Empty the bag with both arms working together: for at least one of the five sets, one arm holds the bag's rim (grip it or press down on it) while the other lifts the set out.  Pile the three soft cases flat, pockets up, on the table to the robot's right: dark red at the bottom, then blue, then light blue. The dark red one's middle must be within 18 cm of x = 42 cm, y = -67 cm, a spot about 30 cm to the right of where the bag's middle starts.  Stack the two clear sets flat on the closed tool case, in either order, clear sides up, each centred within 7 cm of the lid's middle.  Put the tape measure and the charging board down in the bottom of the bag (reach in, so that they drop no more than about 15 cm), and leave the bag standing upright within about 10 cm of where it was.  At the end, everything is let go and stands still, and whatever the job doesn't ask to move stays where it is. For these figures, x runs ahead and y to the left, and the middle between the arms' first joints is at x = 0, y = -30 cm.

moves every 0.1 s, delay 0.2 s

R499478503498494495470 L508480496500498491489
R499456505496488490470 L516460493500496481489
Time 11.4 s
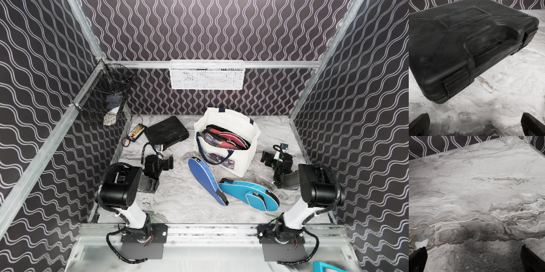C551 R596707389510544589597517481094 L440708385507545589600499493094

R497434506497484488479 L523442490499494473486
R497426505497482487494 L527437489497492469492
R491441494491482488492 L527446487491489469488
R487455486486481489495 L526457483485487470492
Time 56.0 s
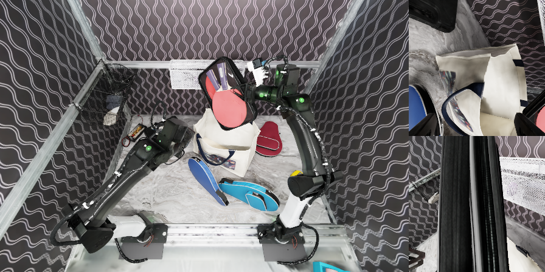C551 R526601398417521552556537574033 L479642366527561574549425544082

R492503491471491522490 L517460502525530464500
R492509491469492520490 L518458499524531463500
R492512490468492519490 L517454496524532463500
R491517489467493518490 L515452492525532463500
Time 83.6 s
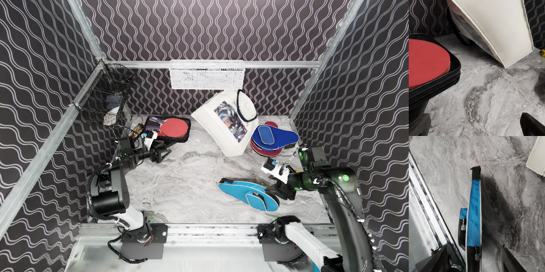C551 R559656321449582526548503588054 L450682382582528550557473422092

R496529501
R495537501
R493536503
R493530507
R494526507
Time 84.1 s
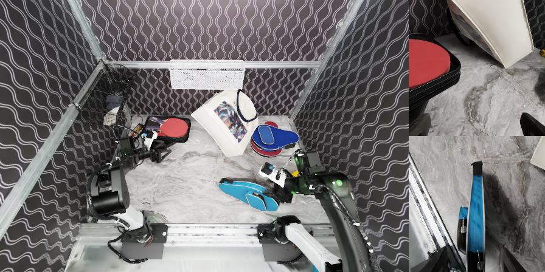C551 R559663321449582525548503588054 L450682382582528550557473422092

R496520506
R496517505
R496515503
R496516502
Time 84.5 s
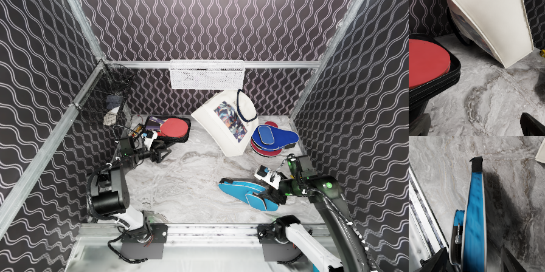C551 R557670322449582526548502588054 L450682382582528550557473422092

R497515502
R497515502
R497514501
R497514500
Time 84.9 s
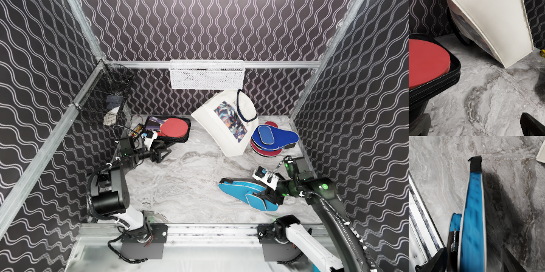C551 R556673323449582527548502588054 L450682382582528550557473422092

R498512500499500500460
R499509500499500500460
R499508499498500500465
R499507499498500500485
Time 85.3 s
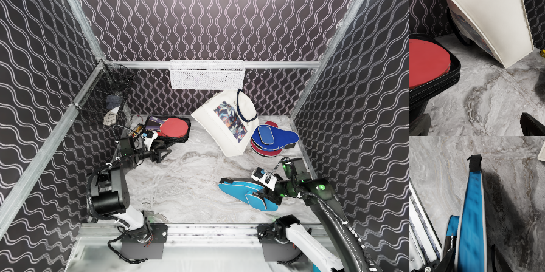C551 R555676323449581527548501588026 L450682382582528550557473422092

R499507499498500500490
R499507499498500500490
R499506498498500499490
R499505498
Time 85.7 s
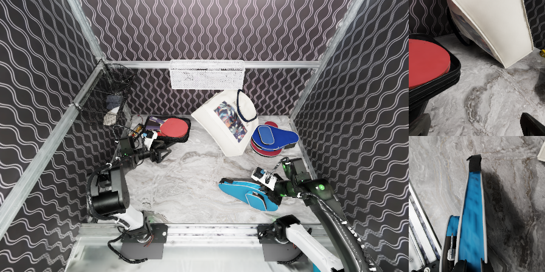C551 R555676323449581527549501587011 L450682382582528550557473422092

R500505498
R500505498
R501505498
R501505498
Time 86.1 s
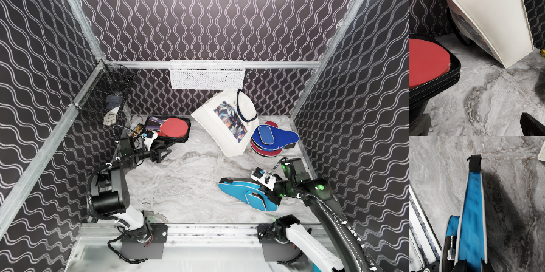C551 R555676324449581527549501587011 L450682382582528550557473422092

R501505498
R501504498
R501505498
R502487499499500500490 L508494506501503500465
R503470500499500501490 L515488512502506499464
R506453505503503507490 L522483516503508499480
R508442510508505513490 L527482515503510498500
R508450511513511519490 L526481514500509500462
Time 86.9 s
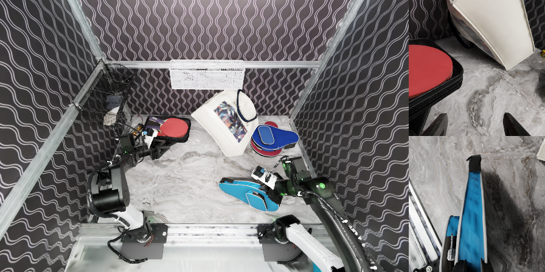C551 R556673324449582528551502586011 L451680385583527549556475421057

R504460509515513523490 L524480515497508501462
R503466510517515526490 L523480514495507502479
R504467516519518527490 L522484513494506503500
R509467521521519528490 L519488511490504502481
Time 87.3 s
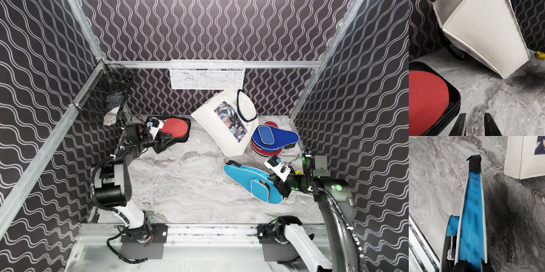C551 R562660330445570546566502575011 L458672393587526543548479415019

R513468525522519528490 L515488512487503501481
R523472529522520528490 L513486512486503500495
R529473531523520527490 L513484512485503500500
R538481535520520528490 L515486511486503499500
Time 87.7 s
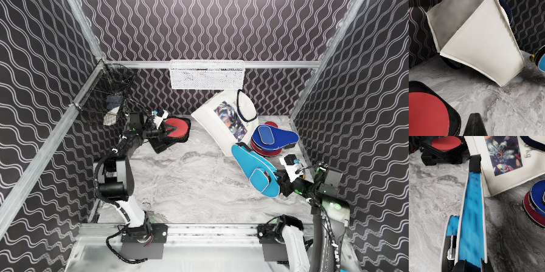C551 R568657336448546572583510554011 L463663399588528537544477413000

R544485538517519527490 L517487511486503498500
R549489541513519527490 L517489511486503497500
R552489543511519527490 L517488513486503497500
R553492546507519528490 L519488513488504497500
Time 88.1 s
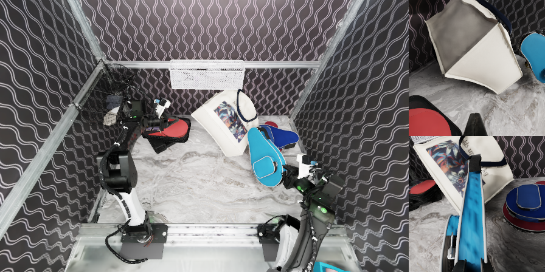C551 R581660347460523589589532531011 L467655406590530533541471414000

R555493548505521528490 L522488513490504497500
R554493551504523527490 L524489513491504497500
R552494552504524527490 L525489514491504497500
R545497554505523527490 L526491514494503497500
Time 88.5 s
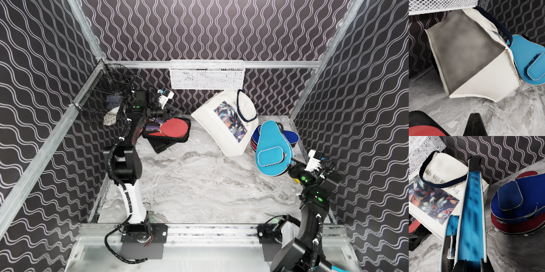C551 R596669361472518594577563511011 L471649413591530529539467414000

R543498556505523528490 L527494514496503498500
R540499559506523528490 L529496514497503499500
R538497561507523528490 L530495518499502500500
R533499562509523528490 L521500511
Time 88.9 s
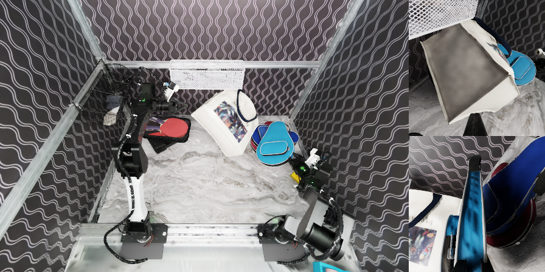C551 R607683376485523596550586487011 L478644420592528526535466413000

R528504560509522528490 L511506504495499500500
R521507551510518520490 L504509499493499500500
R516506543511514512490 L502508500495499501500
R511510532509510506490 L502506500496499501500
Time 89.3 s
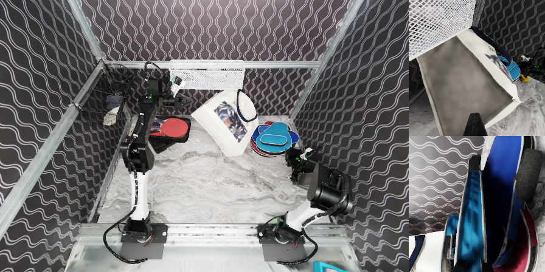C551 R612694393496526596517595475011 L485642423593527524533468411000

R509513526507508502490 L502506500497499501500
R509507517505506499490 L502506500497499501500
R509502511503505498490 L502506500
R509499506502504498490 L501505500
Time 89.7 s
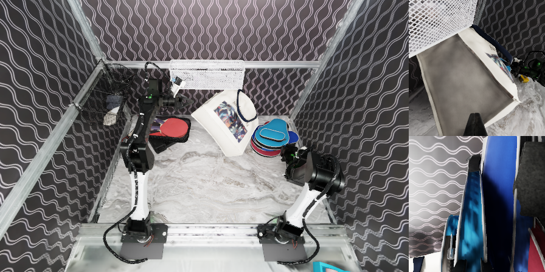C551 R613700402500520598506598480011 L485642423593528525533466412000

R509498505502504498490 L500504500
R509498505501504497490 L500504500
R509498505501504497490 L501503500
R508499505501503497490 L501502500
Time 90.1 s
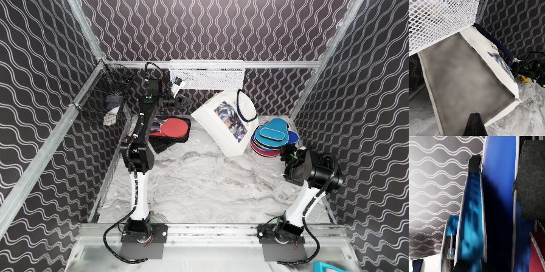C551 R613700403501519598506598481011 L484643423592528525534465413000

R505499503501502498490
R503499502
R501499500
R501498500
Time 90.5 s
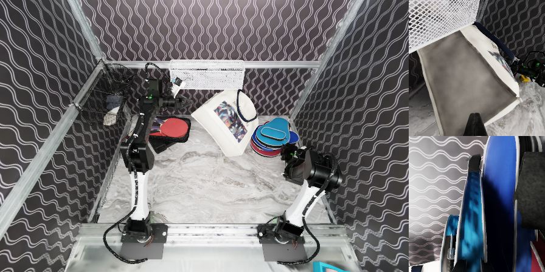C551 R615700404504518598506598482011 L484644423592529525535465413000

hold
hold
hold
R500499500496500497537
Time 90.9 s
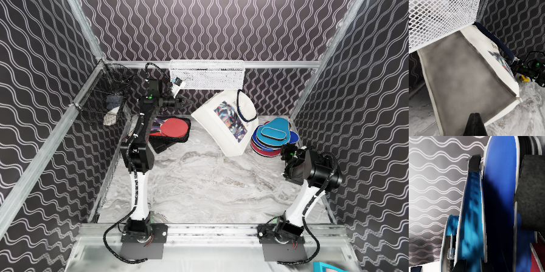C551 R615700404505518598507598482011 L484644423592529525535465413000

R500499499492500495537
R501498497487500492526
R501492496486499491500
R505491489483498488500
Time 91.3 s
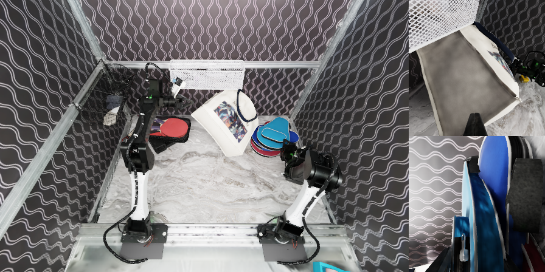C551 R616702404506523597510597477047 L485644423592529525534465413000

R508496481479498487500
R515497467478498489500
R521494457480499491500
R508487461489492487500
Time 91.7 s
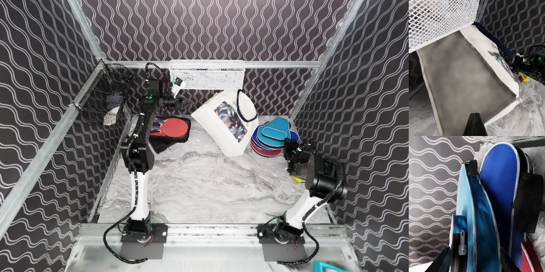C551 R618698402509535593522591464047 L485644423592529525534465413000

R487484470497484482500
R465490478502475479500
R455496481505470478500
R451495484509467478491
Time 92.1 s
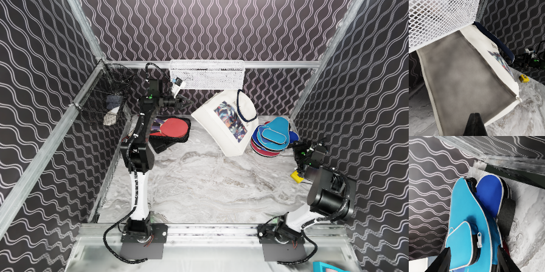C551 R624691392513540591538582458047 L485644423592529525534465413000

R449490486513465477491
R445490486516463478486
R442492485518461479490
R437497484518460480485
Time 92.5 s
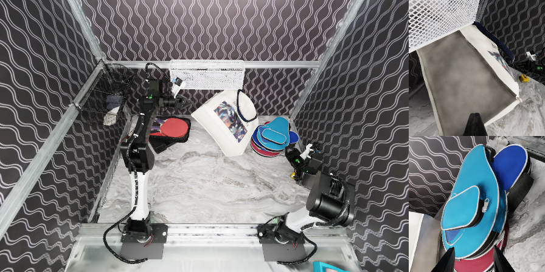C551 R612694386494536593564573476036 L485644423592529525534465413000

R434503483518460481490
R431508483517460481486
R432508482518461480490
R435504485521463480485
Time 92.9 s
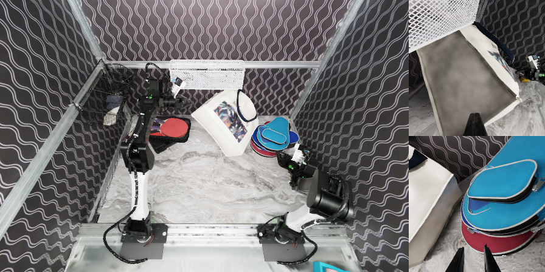C551 R596695383468526591579560511018 L485644423592529525534465413000

R438503486522464480490
R440502488523465481500
R442501490524466481500
R444498495526467483500
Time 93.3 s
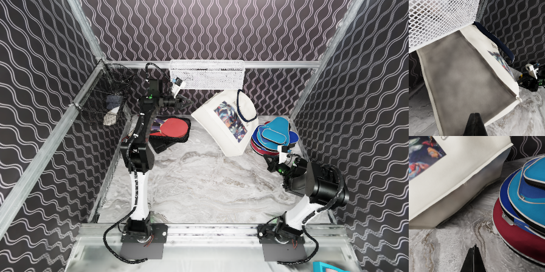C551 R578699381443521579579539547000 L485644423592529525534465413000

R446497499527467484500
R463496497519476490500
R478496494511485495500
R490497490505492499500
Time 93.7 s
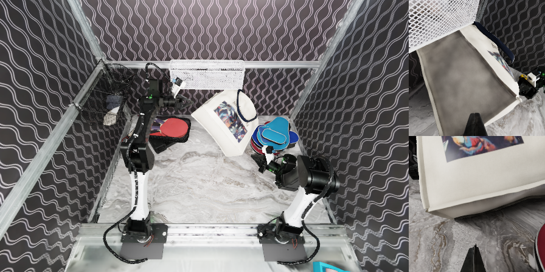C551 R562700381424517563565511576000 L485644423592529525534465413000

R493499491501494501500
R495500491499495501500
R495502491497495502500
R496503492497496502500
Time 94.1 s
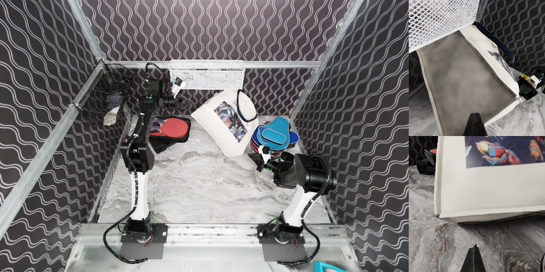C551 R559699381421514559560500580000 L485644423592529525534465413000

R497503494497498502500
R498503495497499501500
R499503497497500501500
R500502498
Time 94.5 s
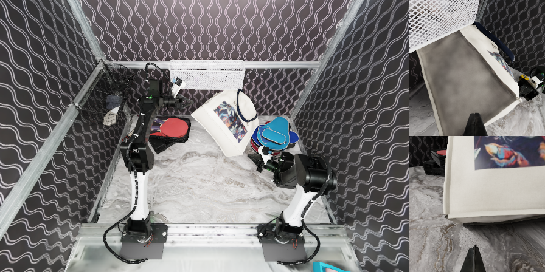C551 R558698380418514556557501582000 L485644423592529525534465413000

hold
hold
hold
hold
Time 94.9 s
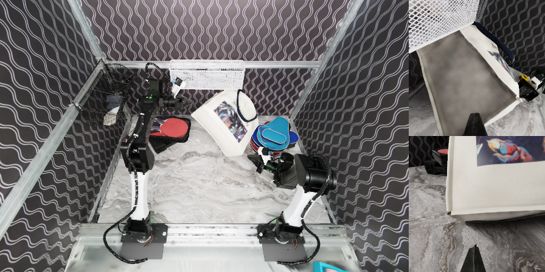C551 R558699379418514556556502582000 L485644423592529525534465413000

hold
R493500505 L508501501
R486500510 L517501503
R480501514 L525502504
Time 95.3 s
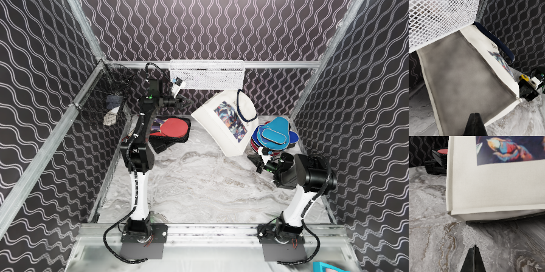C551 R558699379418515556557503582000 L485644423592529525534465413000

R479501519 L528503506
R488499518503503499500 L518501506
R491495518503503499500 L512499505
R493493517503503499500 L510499503
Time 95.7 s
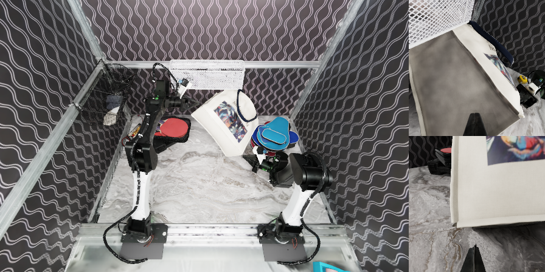C551 R551701380417516553554506584000 L493646424593529522532464413000

R492493516503502499500 L508500502
R492493514502502500500 L507502500
R494494512 L507499496
R495494511 L506494494
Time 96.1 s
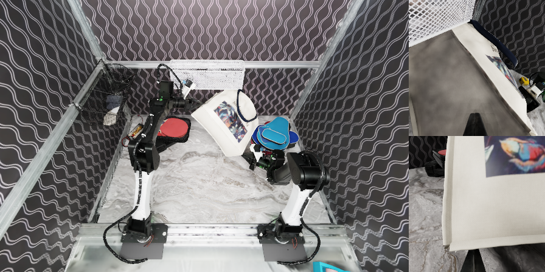C551 R548699383417515554555504583000 L496648425593529523533463413000

R494491512503502499500 L508493490
R493488512504502499500 L510494488
R493485513505501499500 L512496486
R494484512506501500500 L512496486
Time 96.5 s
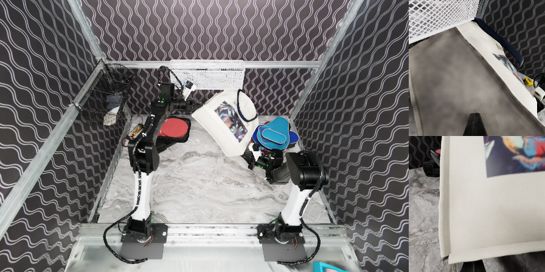C551 R547700384418517554556507582000 L496650426592528526535465413000

R495482512507500500500 L511496486
R496481511508500500500 L511496486498503500500
R496481511508500499500 L511496486497503500500
R496481510508500499500 L511496485497503500500
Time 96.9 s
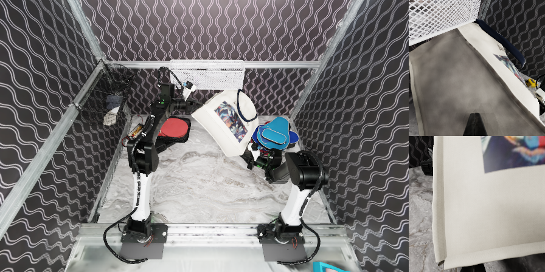C551 R546701385418519555557509582000 L496650426592528528536467413000

R496481510509500499500 L511496485497503500500
R496481509509500500500 L510496486497503500500
R496480509510500500500 L510497487497504500500
R497481508510500500500 L509499487497504499500
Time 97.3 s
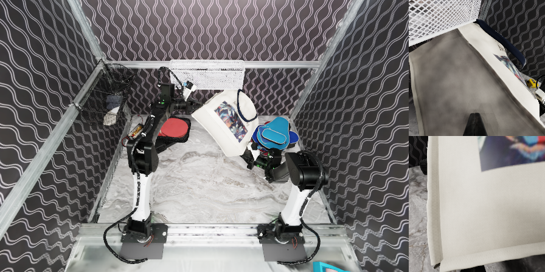C551 R546702385419520555557510581000 L497649426591528529538467413000

R498481508510500500500 L509500488497504499500
R498481508509500500500 L508500489496504499500
R498481507509499500500 L508502491496504499500
R498481507509499500500 L507504492496504500500
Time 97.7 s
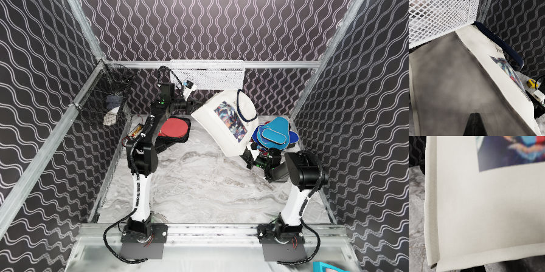C551 R546702385419520555557510581000 L497648425591528529538468413000

R498481507509499500500 L507504492496504500500
R499479503510498500500 L507512488494504500500
R499478499510498501500 L506522484492505500500
R501476496511497501500 L504526477491505500500
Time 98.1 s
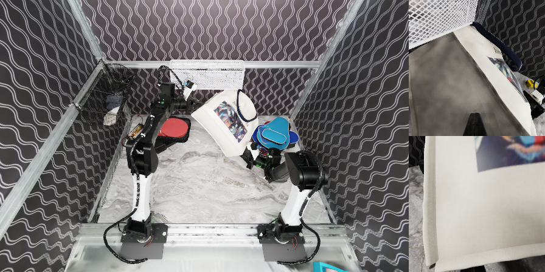C551 R546702385419520555557510581000 L497648425592528529537467413000

R504474493513497501500 L503529471489506500500
R506474490513496500500 L501532468488507500500
R506474488513494500500 L502532469490507500500
R505475487513493500500 L503531468492508500500
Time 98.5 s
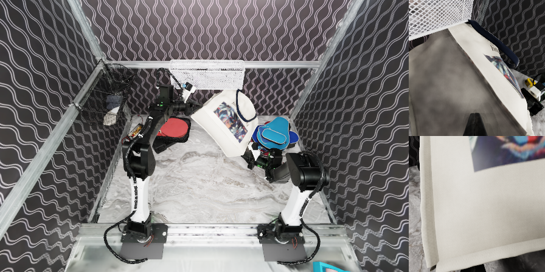C551 R548702385420521557559511580000 L496648421591528530538468413000

R504478484511491500500 L504530467492508500500
R502481482510489500500 L507528467493509499500
R501483481509487500500 L508526467494509499500
R500485482508485501500 L509524468495509499500
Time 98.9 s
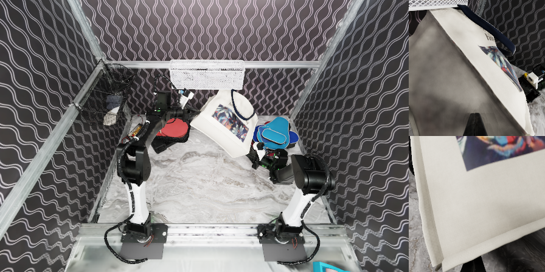C551 R555699385424520562564507577000 L493653414591530529539466414000

R498487483507484501500 L510522470495509499500
R498488486506484502500 L512519472497508499500
R499488489505484502500 L514515473499508498500
R499489490505484502500 L516513474500508498500
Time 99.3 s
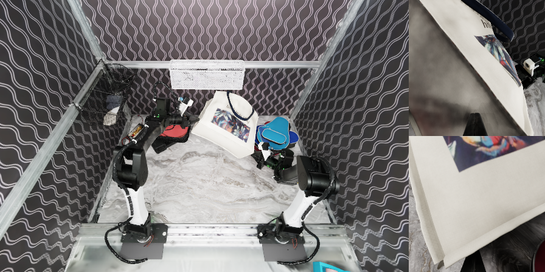C551 R561698385425520563565504576000 L492659407591533526538462416000

R497492489503484503500 L518510477501508498500
R494495487501483503500 L518508480502507498500
R491499485500483504500 L517507483502507499500
R486501482499482505500 L515504486502506499500
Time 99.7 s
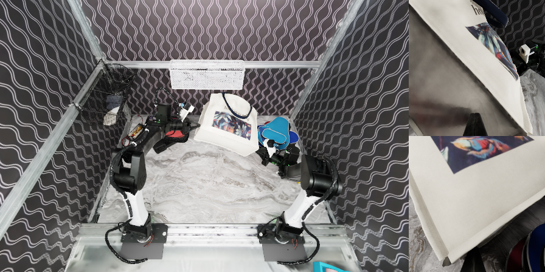C551 R568695389426519564565499576000 L493663401591533524536460416000

R483503480498482506500 L514502489503505499500
R482506479496482507500 L513502489504505499500
R482507479496482507500 L513502489504504498500
R482508480496482507500 L514501491504504498500
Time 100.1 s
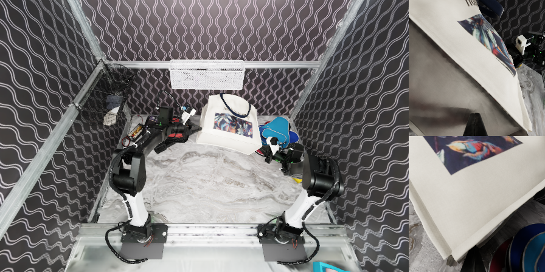C551 R572693392426518565565495576000 L495666397592534521535459416000

R481510479495482508500 L514500492505504499500
R478511477494482508500 L512497496505503499500
R475512475494482508500 L510495498505503499500
R473512474494481509500 L508495500505502498500
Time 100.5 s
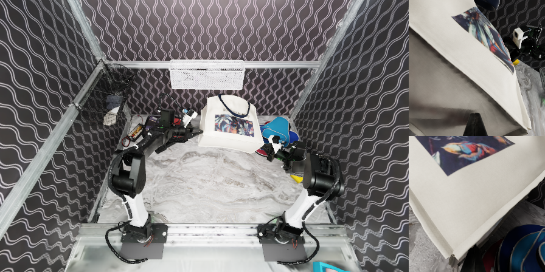C551 R575692394427518566566493575000 L497668394592534519533458415000

R473511474494481509500 L508495501505502498500
R473511474494481509500 L508495501505502498500
R473510474494482509500 L508494501505502499500
R473510473494482509500 L507494501505502499500
